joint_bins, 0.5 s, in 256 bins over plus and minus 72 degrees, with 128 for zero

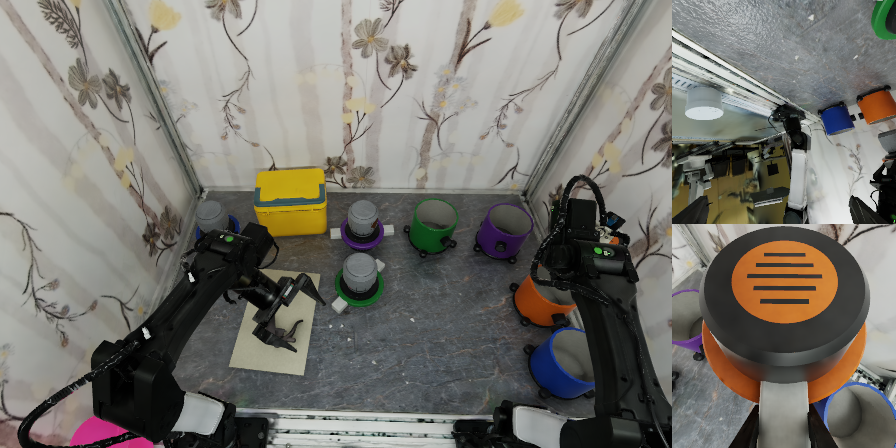R joints -9 70 77 -62 30 36, 277 -429 285, 40 -56 -73, -81 -59 1, 30. L joints -17 81 73 -86 53 -69, 166 115 240, -29 -73 -62, 83 -51 21, 99. Camera -133 39 920, 63 2 -77, 2 -100 -1

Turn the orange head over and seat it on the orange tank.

130 121 108 149 132 128 32 128 128 128 128 128 128 255
